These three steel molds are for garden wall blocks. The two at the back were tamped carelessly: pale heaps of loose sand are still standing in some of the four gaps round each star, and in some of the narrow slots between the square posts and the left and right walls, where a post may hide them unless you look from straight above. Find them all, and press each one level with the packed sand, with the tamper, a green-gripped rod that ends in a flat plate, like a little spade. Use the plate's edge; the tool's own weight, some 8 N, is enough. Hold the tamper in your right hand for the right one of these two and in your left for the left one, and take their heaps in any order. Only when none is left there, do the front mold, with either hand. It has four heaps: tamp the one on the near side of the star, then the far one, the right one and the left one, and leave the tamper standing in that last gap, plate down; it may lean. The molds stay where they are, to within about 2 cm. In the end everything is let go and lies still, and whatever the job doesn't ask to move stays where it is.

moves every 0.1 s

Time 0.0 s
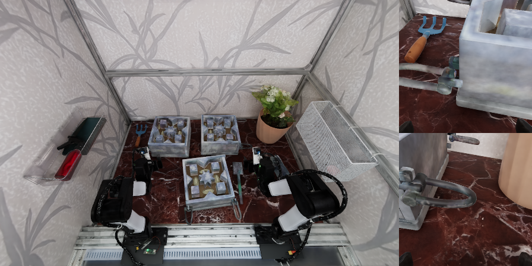C551 R575709374498538592598485508094 L426708372487541590599495516094

R498498497496501500500
R495495494493501501500
R490489488484503502490
R485483484478505503490
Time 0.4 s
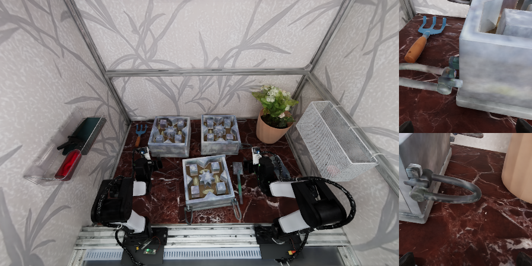C551 R573706373497545589599486510087 L426708372487541590599495516094

R481487475467507503484
R482501463456509502489
R483520451447511501483
R485531442442512500488
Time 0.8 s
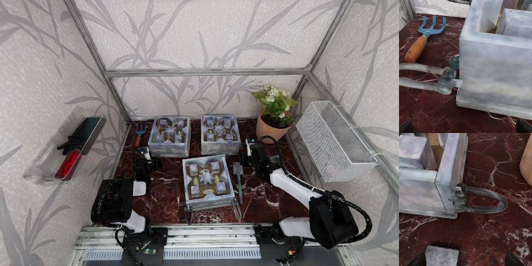C551 R562697369496570572599496510067 L426708372487541590599495516094

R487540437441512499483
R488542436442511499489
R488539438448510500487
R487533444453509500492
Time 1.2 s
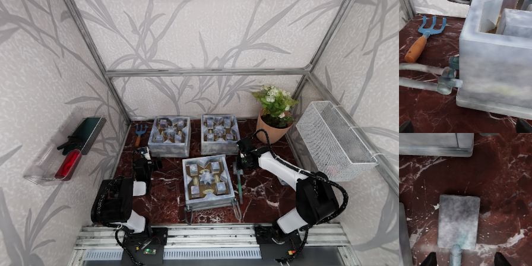C551 R556709356500596528600499503048 L426708372487541590599495516094

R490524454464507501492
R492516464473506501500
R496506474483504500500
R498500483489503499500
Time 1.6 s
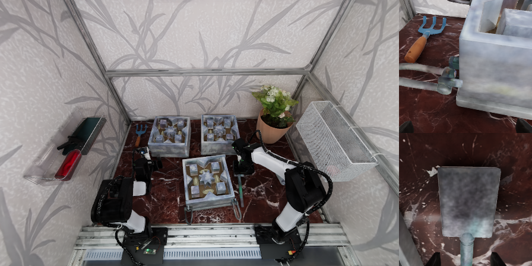C551 R553714348499600505600501498043 L426708372487541590599495516094

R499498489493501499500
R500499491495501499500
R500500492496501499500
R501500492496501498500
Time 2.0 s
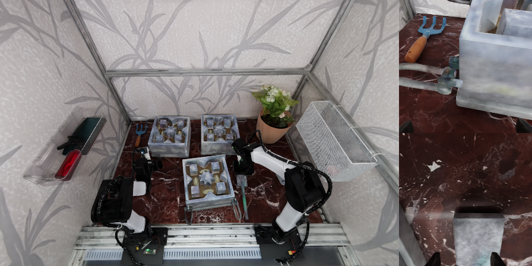C551 R553714347499600503600501497043 L426708372487541590599495516094

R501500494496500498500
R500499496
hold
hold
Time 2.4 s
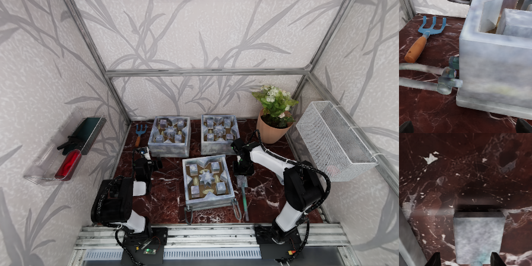C551 R553714346500600500600500497043 L426708372487541590599495516094

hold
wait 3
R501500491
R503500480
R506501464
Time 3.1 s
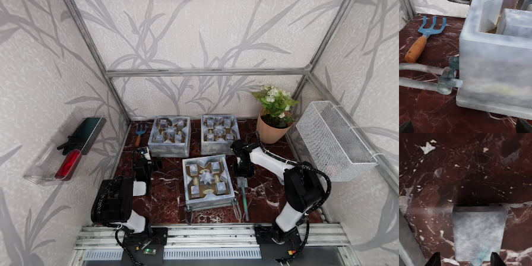C551 R553715342501600498600499498043 L426708372487541590599495516094

R508499454502500501500
R507499459503500502500
R505502466504500502500
R503509479503501502500
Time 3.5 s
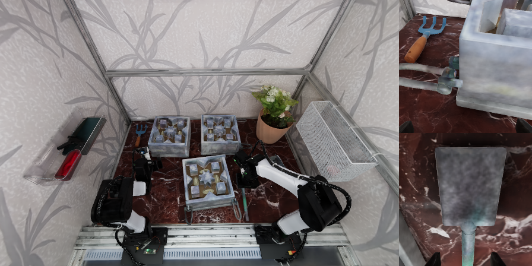C551 R556715328501600498600499499043 L426708372487541590599495516094

R502515486
R501519495502501502500
R499521499503501502500
R498520501503500502500
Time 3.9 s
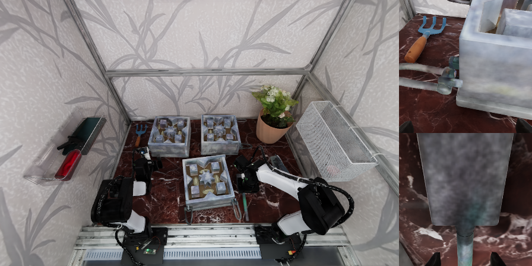C551 R556720325501600499600499499043 L426708372487541590599495516094

R498521502
R499519502
R500516501
R500511500
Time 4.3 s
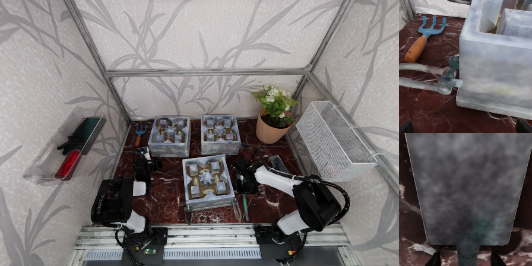C551 R556724326500600500600500499043 L426708372487541590599495516094

R501508500
R501506499
R502506498
R502505497
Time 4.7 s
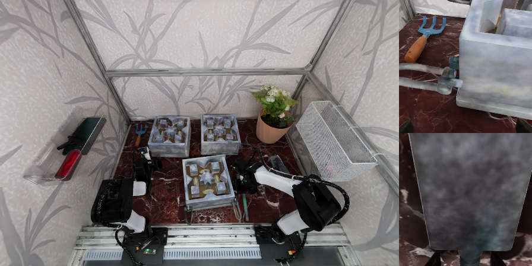C551 R556724327499600501600501499043 L426708372487541590599495516094

R502505497
R503505496
R503505496
R503505496
R503505496499500499460
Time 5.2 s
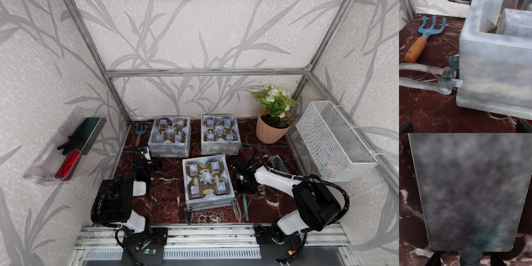C551 R556725327500600501600500499032 L426708372487541590599495516094

R503505496499500499460
R501505496499500501480
R500505496499500501486
R501505496499500501486
R501505496499500501486
R499496498 L500496500
R498487500501500502490 L500492500
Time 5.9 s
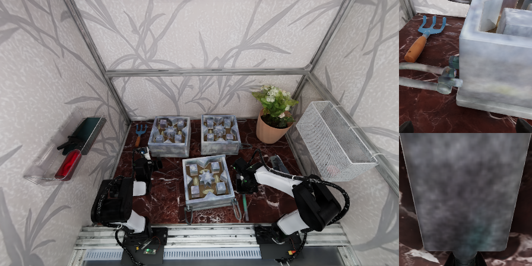C551 R556725327501600502600499499015 L426708372487542590599495516094

R497469502502500503490 L500481500
R496451503503500503490 L501469501
R493429508504501505490 L504457503502500500493
R490413518508502507490 L507452503501500499493
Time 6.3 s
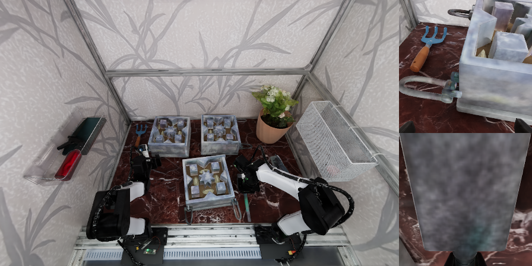C551 R556715325501600497600499498015 L427698372488539591599495515090

R485407523507505512490 L514451500500500498492
R484409521504507515490 L520452496499500497495
R483416519499514520490 L529454493500500496492
R481422518495520524490 L534454492500499495494
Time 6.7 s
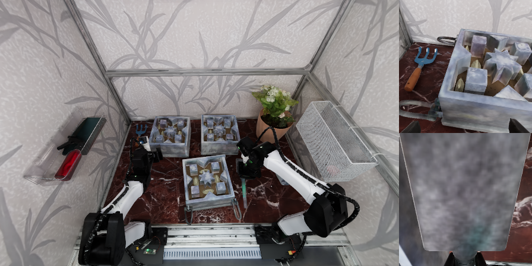C551 R550690334487599502599514490015 L436680372493535593599492511080

R477431522490528529490 L544455491502499494492
R472435527488533534490 L550454491503498494494
R471440532486537538490 L558457489505497493491
R471441535485540542490 L562458488506495493493
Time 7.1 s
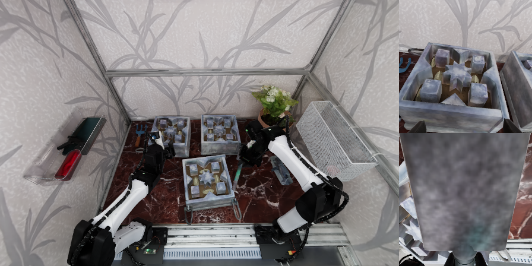C551 R546677344462592496582532453015 L458666369502531595599485503069

R474445538482541545490 L567461488508494492491
R476446540481540547490 L570466490508492492494
R481448543480537548490 L573473491508492492491
R485448544481535548490 L574475492510491491493
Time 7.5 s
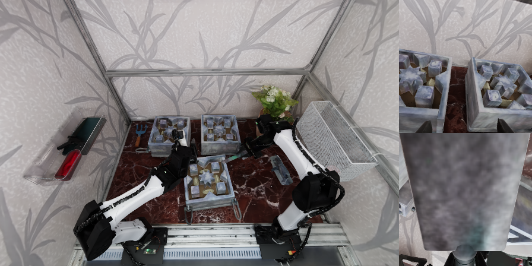C551 R545673355435576499539533414015 L488658365508525597598479498058

R492454541482531546490 L574475492512492489491
R497460536482527543490 L574475493513492488494
R500468528482521539490 L571477494512493487493
R501471525484517535490 L569479494512493487495
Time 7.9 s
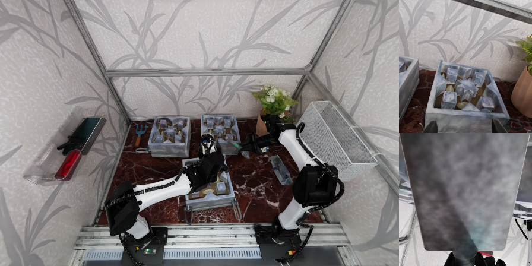C551 R548675365419558508499513401015 L516655362509515598596473495048

R499471519490512529490 L561483494511494488494
R498470514495508525490 L556487494510495489500
R494464508501503521490 L545490495508496491495
R491461505505500519490 L539490496507496493500
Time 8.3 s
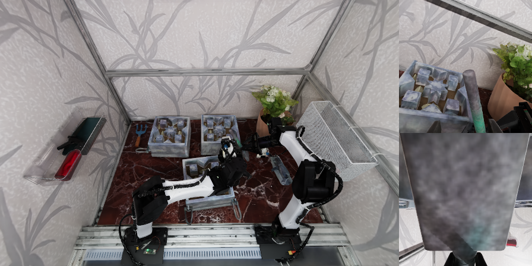C551 R551678369416553512486499401015 L535654360509507599593465494042

R490459503508498518490 L527491497506497495500
R490459502509497518490 L519493498505497497500
R490459501510496517490 L509495499503497499500
R491460500509496517490 L504495500
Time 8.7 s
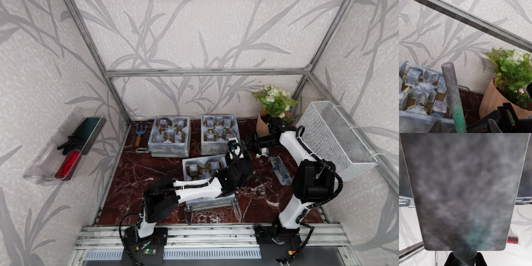C551 R551678370415552512484498401015 L542653359508502600592461493041

R491461500509497516490 L502496500
R492464499508497514490 L502498500
R492467499508497512490 L503498500
R492470497506497510490 L503499500
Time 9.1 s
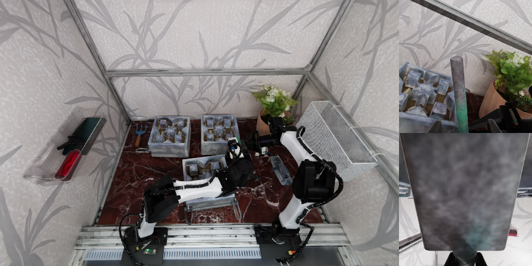C551 R550674371412545514485500401015 L542652359507501600591460494041

R493474496505497508490 L503500500
R495480497504498507490 L503502499
R496488497502498505490 L502502499
R498496498500499503490
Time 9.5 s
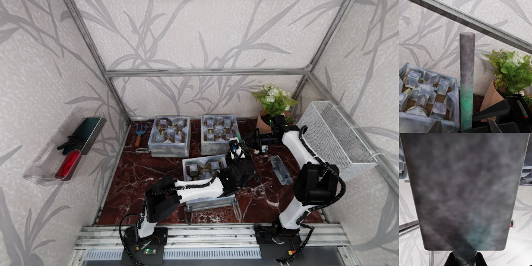C551 R548668370409539514487504401015 L543652359506501600592461494041

hold
R500504500
R500504501
R500504501
R500504501 L500500503499499500500
R500504501 L500500506499498500500
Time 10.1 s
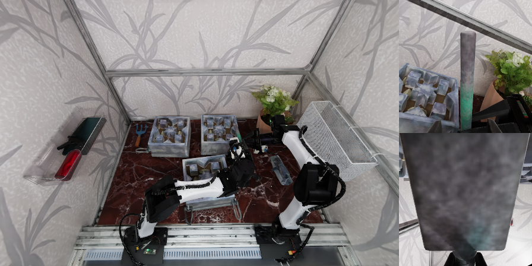C551 R548667370409538514487504401015 L543651359506500600592461495041

R500504500 L502500515497494501500
R500504500 L502503522496492501500
R500504501 L502506530495490502500
R500503500 L497509536494488503500
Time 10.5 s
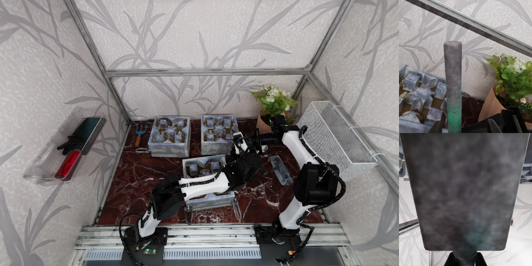C551 R548667370409538514487504401015 L546649365500502600592460501041

R500503500 L494511534494489503500
R500503501 L493512528495492503500
R500503501 L493513516496495503500
R501503501 L495511508497497503500
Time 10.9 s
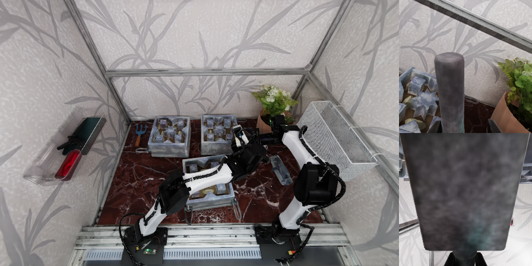C551 R548667370409538514487504401015 L545650373492506600592462509041

R501503501 L496509503498498502460
R500503501 L496506503499498500460
R500504500 L498504502499499499483
R501504500 L500503502499500499486
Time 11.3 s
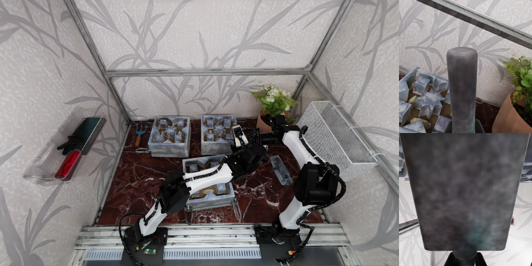C551 R549667370408538514486504401015 L544651373490506599593464512015

R501504501 L500503502499501499486
R500504501 L500503502500501499486
R503513500497501496490 L497488501502500494490
R505523500494502493490 L494473499505499489490
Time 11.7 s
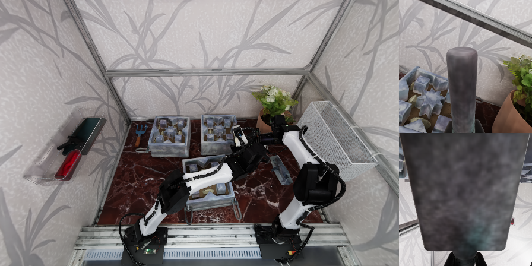C551 R549667370408538514486503401015 L544651373490507599593464512015

R505523500494502493490 L494473499505499489490
R505522500495501493490 L495474499505499489490
R505521500495501493490 L495474499505499489490
R505521500495501493490 L495473499505499489490
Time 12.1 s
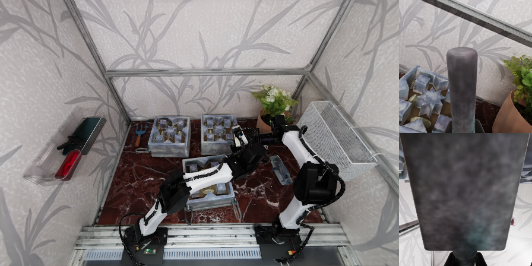C551 R549668370409538514486503401015 L544652373490507599592464512015

R505520499495501493525 L495472499505499489490
R505519499495502493525 L495471498505499489490
R504518499495502493520 L495471498505499489490
R505519499494502493500 L494469499506499488490
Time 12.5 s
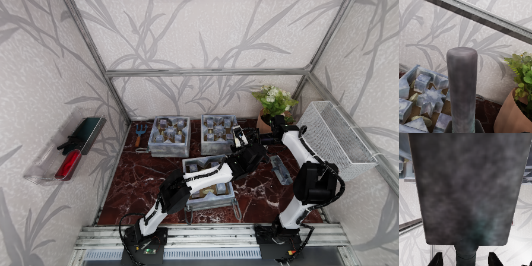C551 R549668370408538514487504401039 L544653374490508599593465512015

R505518499494502493500 L494469498506499488490
R505516499495502494500 L494470499506499489490
R513505498498501496500 L495476499504499491490
R522495497 L496481499503499494490
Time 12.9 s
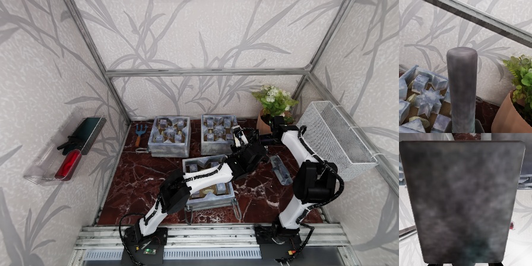C551 R550670370410541513487502401039 L545652374491507599592463511015

R528490496503498498500 L492478500503499495490
R530487496508496498500 L487475501502499496490
R516490497518492498500 L475468504502499499490
R503493499526488497500 L463460506502499501490
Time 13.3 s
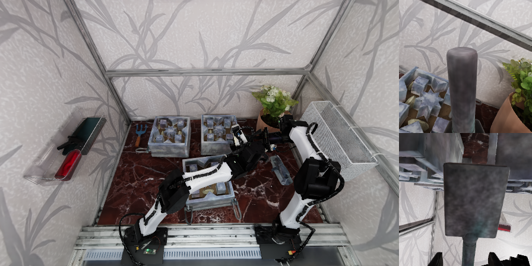C551 R559668371411543515489512401039 L543650375490506599592462512015

R491497506538485495500 L448454508501499503490
R484499512548482494500 L440453510501499505490
R477501516559479492500 L433458512500499507490
R474496519568478490500 L431468513499500510490
